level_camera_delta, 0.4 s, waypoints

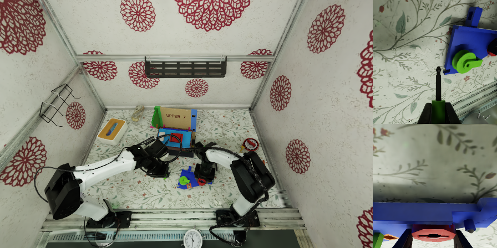R 82 849 309, -11 97 -22, 96 5 -27, 42. L -106 771 307, 38 93 -1, 91 -38 -15, 13. Camera 879, 0 77 64, 100 0 0

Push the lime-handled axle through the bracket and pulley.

R508512498499498495458 L540491484461471504487
